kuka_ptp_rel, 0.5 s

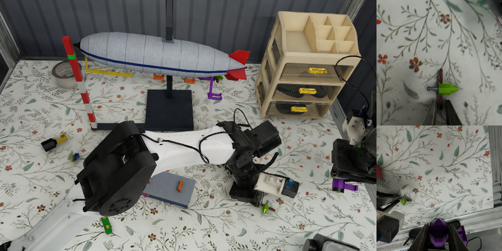R joints -21 60 62 -81 0 -5, 164 -363 177, 17 -5 -98, -26 -96 0, 22. L joints -64 143 119 -48 24 49, 178 -222 16, -24 -44 -87, -88 47 0, 10. Camera -122 2 696, 63 -6 -78, -4 -100 5

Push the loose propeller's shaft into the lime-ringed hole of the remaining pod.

R: GRIP(10.1)
L: PTP_REL {A1 -0.19, A2 0.45, A3 0.88, A4 -0.18, A5 -0.37, A6 -0.53}
L: GRIP(0.0)
